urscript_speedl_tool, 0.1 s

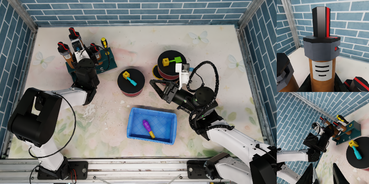R 51 626 288, -85 1 53, 28 85 44, 34. L -260 692 482, -38 9 92, 92 -1 38, 37. Camera 845, -1 93 37, 100 1 0

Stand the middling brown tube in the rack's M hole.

speedl(in_tool([0.000, 0.000, 0.000, 0.00, 0.00, 0.00]), a=5) # right
rq_move(163) # right
speedl(in_tool([-0.008, 0.000, 0.014, 0.00, 0.00, 0.00]), a=5) # left
rq_move(184) # left
